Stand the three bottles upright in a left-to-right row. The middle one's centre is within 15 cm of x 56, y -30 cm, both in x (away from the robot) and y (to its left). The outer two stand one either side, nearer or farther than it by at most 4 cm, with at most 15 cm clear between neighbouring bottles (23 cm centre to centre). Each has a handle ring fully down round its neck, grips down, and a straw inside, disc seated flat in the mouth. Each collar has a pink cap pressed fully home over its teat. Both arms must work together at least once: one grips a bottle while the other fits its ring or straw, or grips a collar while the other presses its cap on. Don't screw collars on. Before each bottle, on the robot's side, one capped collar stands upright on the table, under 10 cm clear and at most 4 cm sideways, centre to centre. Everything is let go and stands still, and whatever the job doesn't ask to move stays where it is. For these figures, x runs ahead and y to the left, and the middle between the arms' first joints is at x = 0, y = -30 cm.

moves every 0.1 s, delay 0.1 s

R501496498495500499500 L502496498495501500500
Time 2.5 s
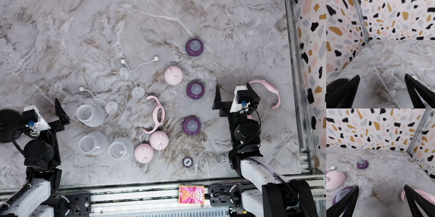C584 R561710295495526597600494507095 L407709278469525592595508530094

R502491495490501499500 L504491496490503500500
R497488497487501499500 L511485492489510500500
R492491500484501499500 L518486488489516500500
R483511500475501498500 L525501476485521500500
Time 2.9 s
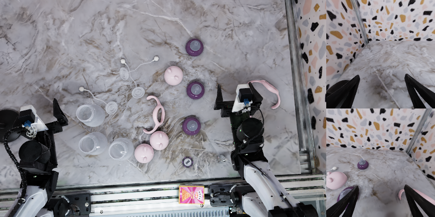C584 R560705295495530595600494507095 L409702277473526593596508526094

R477524497469501497500 L528509468482524500500
R472520497469500497500 L531504465484526500500
R472516498469501497500 L533500465486527499500
R471516497469501497490 L536497466487528499480
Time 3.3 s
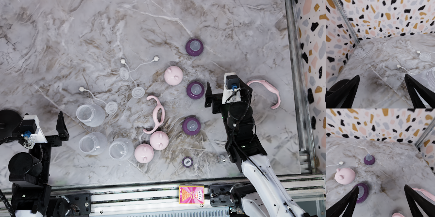C584 R550706297493551585599494512095 L416699268492534594599509505094

R470515496469501496490 L538496466487528499480
R469515495469501496494 L538494465488528500489
R468514495470500496500 L538492463489528500500
R469512496471500496500 L536492463490527500500
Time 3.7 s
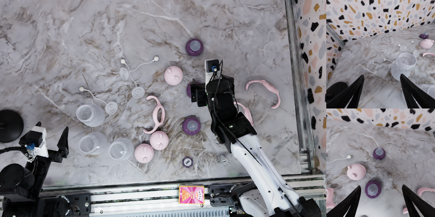C584 R537707300491572568598496517085 L425695259516541590597508479075

R469511496472500496500 L534491463491527500500
R471510496475499497500 L531491465492525500500
R472510496477499498500 L528490467494523500500
R477510494480499498500 L525490471495520500500
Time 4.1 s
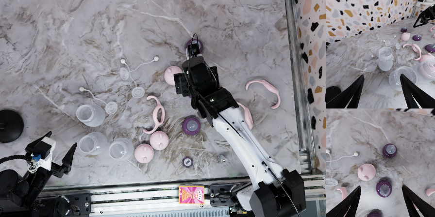C584 R526708304493586550598497520085 L434692249535548580590506457075

R480509495482499498500 L521490475496517500500
R484508494484499498500 L517490479497515500500
R485507495486499499500 L516491481498514499500
R488506494487500499500 L514492484498513499500
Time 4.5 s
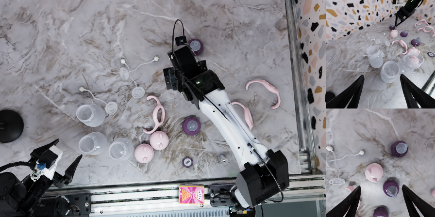C584 R519710306494592538598498522085 L439690243547552572582504443075

R489506494488500499500 L513492486498511499500
R490506494489500499500 L510495491498509499500
R491506495490499499500 L508498494499507499500
R493507496493499499500 L507499498500504499500
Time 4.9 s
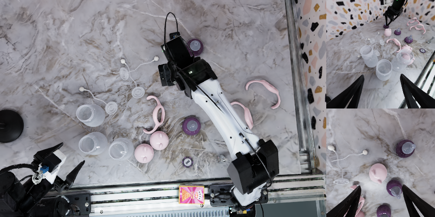C584 R516711307494595530597499522085 L441690240552554566578502437075

R495507497495500499500 L506498501502503499500
R497509496496500500500 L506500501501502499500
R497509497497500500500 L505503501501502499500
R497507498 L504503501
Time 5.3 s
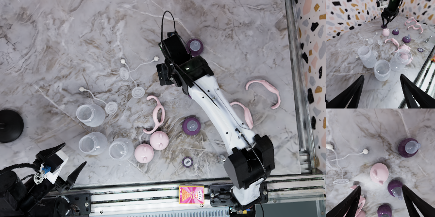C584 R515712307494596527597499523085 L443690240554554564576502435075

R498509497 L502502501
R498511497497500500500
R498511497497500500500
R498511496497500499500
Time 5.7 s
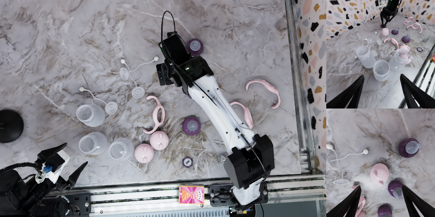C584 R514713307494596527597500523085 L443691240555554564575501434075

R499510496497500499500
R499509496497500499500
R499509496497500500500
R499509496
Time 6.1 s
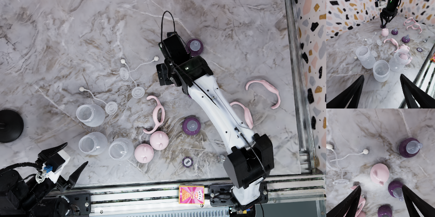C584 R514713307494596527597500523085 L444691240555554564575501434075

R499508496
R499505497
R499502498
hold
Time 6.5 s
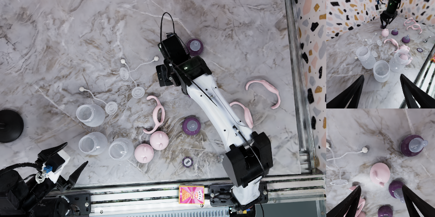C584 R514715307494597525597500523085 L444691240555553564575502434075

hold
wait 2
R497509504502500500500 L502504510502498500500
R493519509503500501500 L504508520504496500500
R494528509503500501500 L507514521504497500500
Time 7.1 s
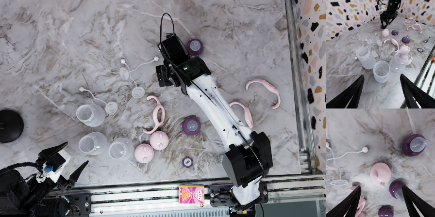C584 R514717306494597524597500523085 L444692241555553564575502434075

R495531508 L507515521503497500500
R498528507502500500500 L506513519502497499500
R498522508 L506511517502498499500
R498517508502500501500 L505510512501498500500
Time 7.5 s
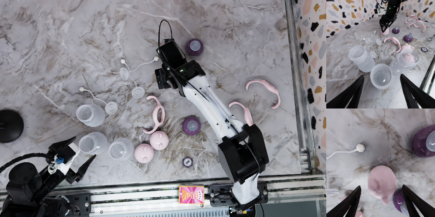C584 R513727306494597524597500523085 L448699245555554564575502433075

R500516504501500500500 L505511508500499500500
R500511504 L503506506
R501506503 L500503505
R501501504 L499499505
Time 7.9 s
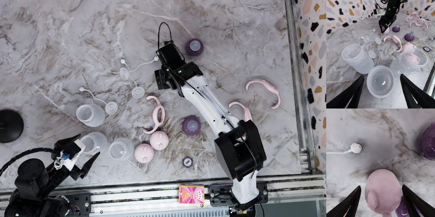C584 R513732307494597524597500523085 L449703246556554563575501433075

R501500504 L500499503
R501500503 L500500503
R501500503 L500500502
R501500502500500500472 L499500502500500500468
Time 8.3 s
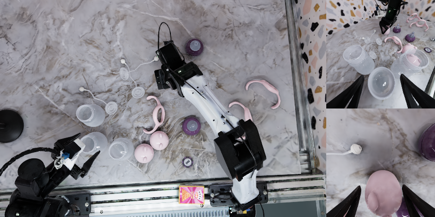C584 R513732307494597524597500523085 L449703247555554564575502434075

R501500502500500500472 L499500501500500500468
R501500501500500500484 L500500500500500500483
R500500501500500500492 L500499500500501500495
R500500501500500500492 L500499500500500500495
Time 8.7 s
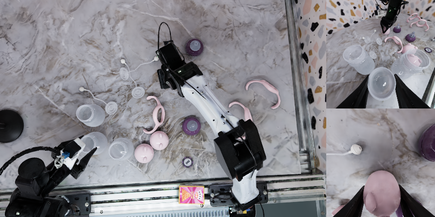C584 R513732307494597524597500523066 L449703247555554564575501434048

R500500501500500500492 L500499500500500500495
R500487500 L501486499500501500505
R500473500 L500472500
R500474500 L500473500
R500478500 L501478500
R501485497 L501493497
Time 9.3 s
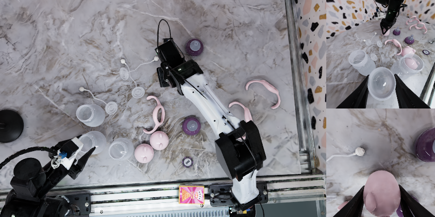C584 R512729308494597524597500523066 L449697248555553564575502434048

R502487497 L500498496
R501487499 L500496497
R500486500 L501495498
R499486501 L501494499
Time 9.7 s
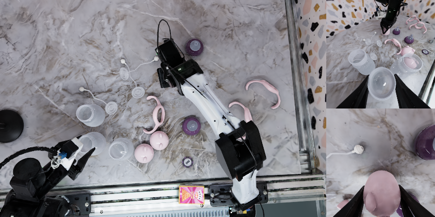C584 R513729307495597522597500523066 L449698247555555563575501434048

R499487502 L501493500
R499488502 L501494500
R499490502 L501497500
R499493502
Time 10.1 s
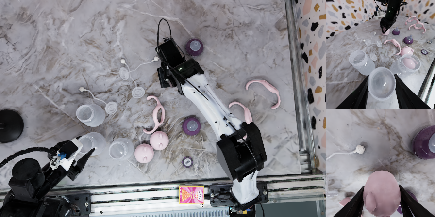C584 R513726307495597523597500523066 L449696247555554563575501433048

R500498501
hold
R500502499
R500502499
R500502499
R501502500
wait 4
R507493491 L487495497499494500500
R514484483498500499490 L475491493498488501500
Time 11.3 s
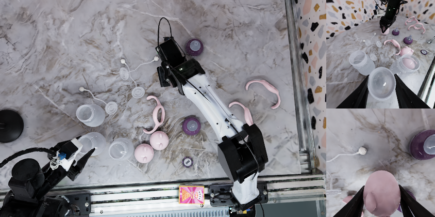C584 R513725307494597524597500523066 L449696247555554563575501434048

R518475477499501499490 L465485497499483500500
R519468478 L463481502500481500500
R523472477 L465483512500482500500
R525480477499502499490 L469487518500484500500
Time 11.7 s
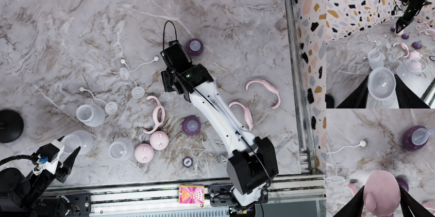C584 R516716302493596525597501523066 L439689248543551575586503449048

R526490478 L471489525501486500500
R524495479498501499490 L470488531502487500500
R521498485499501499490 L472487538504489501500
R518499488501500500490 L475486543505491501500
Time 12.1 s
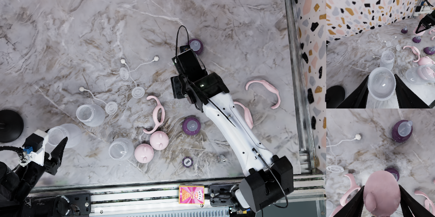C584 R524711296494596526598501520066 L430687255532552579592502461048

R515500492 L480488546505494501500
R512502494500500500490 L482490548505495502500
R509503498 L486491549506497502500
R507506499 L489493549505498502500
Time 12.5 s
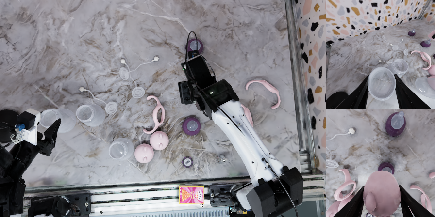C584 R529710292495596526598500519066 L425687268530553579593501464048

R507509498 L493493549506499502500
R506509499 L496494550505500502500
R505508501499499500490 L500497549504501501500
R504507501 L503499548504502501500
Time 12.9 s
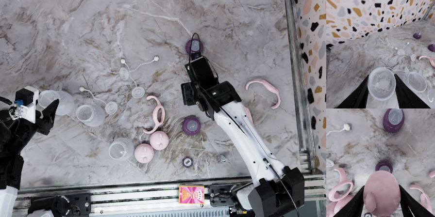C584 R531712291495597525598500519066 L423688282530553579593501464048

R503505501 L506500547503502501500
R501505501 L508501546503502501500
R501505500 L511502546503502501500
R500504501 L511503546502502501500
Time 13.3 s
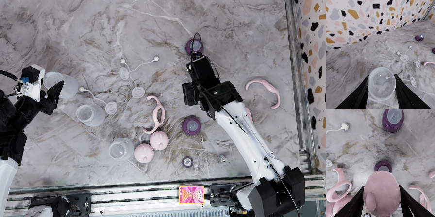C584 R532712291495597525598500519066 L426690296534553578591501459048

R500504501 L512505545501502501500
R501504501 L513505545501503501500
R501504500 L515507543501503501500
R501504500 L517508541500503501500
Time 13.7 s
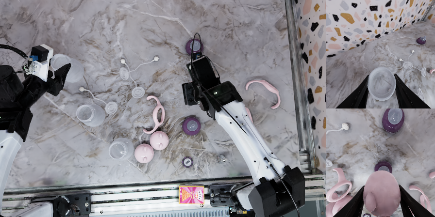C584 R532713291495597525598500520066 L430691310538553576589502455048

R500502500 L520511538498503501500
L521514536497503501500
L520514533496503501500
L519516530495502501500
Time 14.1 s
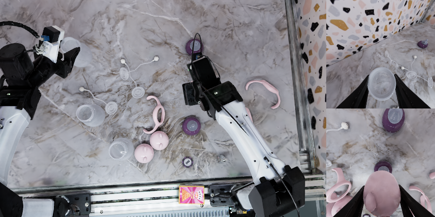C584 R532713291495597525598500520066 L437692323542552574586502450048

L517515525495502501500
L517515521496502501500
L515514517496501501500
L514514515496501501500
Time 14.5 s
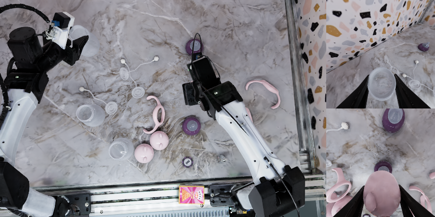C584 R532713291495597525598500520066 L443693331545552572584502446048

L511514513497501501500
L509514511
L506517507498499501500
L504519504
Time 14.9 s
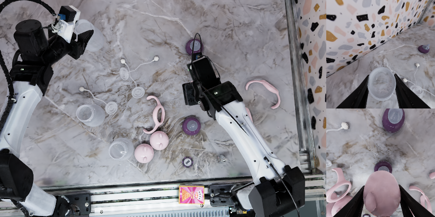C584 R532713291495597525598500520066 L446693336547552572583503444048

L502521503
L501523502
L500526501497498501500
L500529500496498501500
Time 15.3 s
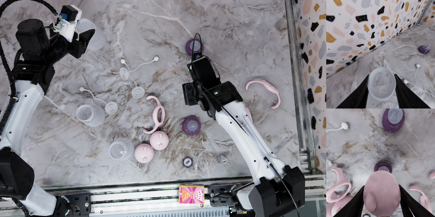C584 R532713291495597525598500520066 L447693336547551572583503444048

L500531499495498501500
L500532498494498501500
L500528498495498501500
L500525498495499501500
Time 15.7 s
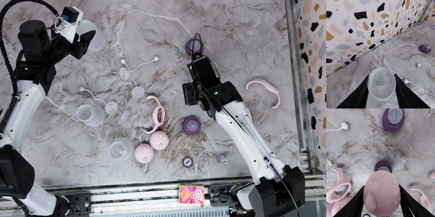C584 R532713291495597525598500520066 L447696336547551572583503444048

L500523498496499501500
L500522499496498501500
L500522499496498501500
L500522499496498501500
L500520498496499501500
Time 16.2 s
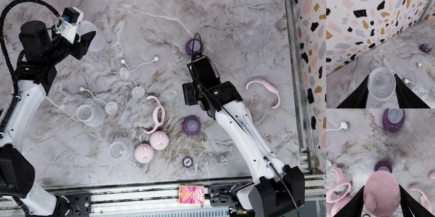C584 R532713291495597525598500520066 L447697336547552571583502444048

L500513499
L500505500
hold
L500498500
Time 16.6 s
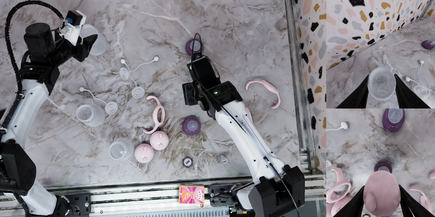C584 R532713291495597525598500520066 L447702336546555570583501445048

L500497500
L501498500
L501498500
L500498500
L500498500
L500498500
L500498500
L500498500
R500507508501501500490 L500498500500500500522
R501514516503500501490 L500498500500500500522
R501523516503501502490 L500498500500500500515
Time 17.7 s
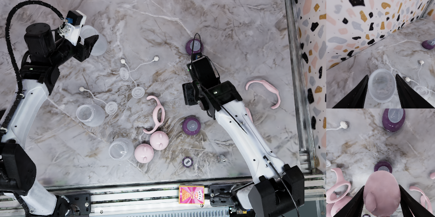C584 R532714292495597524598500520066 L447702336546555570583501445062

R501528514503501502490
R500525506 L497485493502500500500
R498520503 L494472487
R498514502502499501490 L491460480504501500500
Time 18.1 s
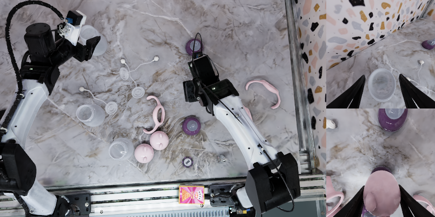C584 R533722295495597525598500518066 L447702335546555570583501445070

R498508502 L491460483504501500500
R499511500500499500490 L490464481504501500500
R500516498 L486473479
R502521493497499499490 L487487469499499500500
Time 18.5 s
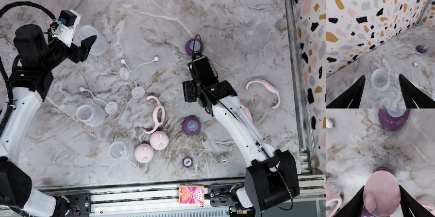C584 R533725295495596526598501518066 L446690332546551573583504445070

R504523487494499498490 L490492460500499500500
R505521486493499498490 L494495453500499500500
R506522483492499497490 L496493455
R506522483492499497490 L495491457502498500500
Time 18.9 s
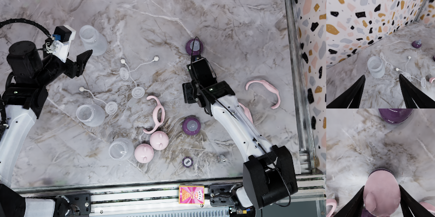C584 R533728294496597523598500518066 L444690319545553572584503445070

R506519484493499497490 L495491458
R506518484493499498490 L495493457501497500500
R506518484493499498490 L494494457
R502505492498499499490 L494496461
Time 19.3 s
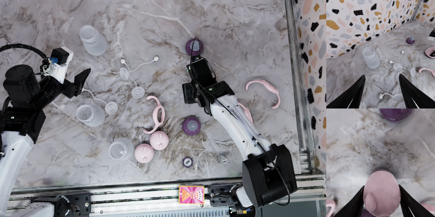C584 R533729294496597523598500518066 L443689304545553572584503446070

R500492499502499500490 L494498464500498500500
R497482505505499502490 L495500469
R498474503504499501490 L495503465497497500500
R499467501504499501490 L495506458496497500500
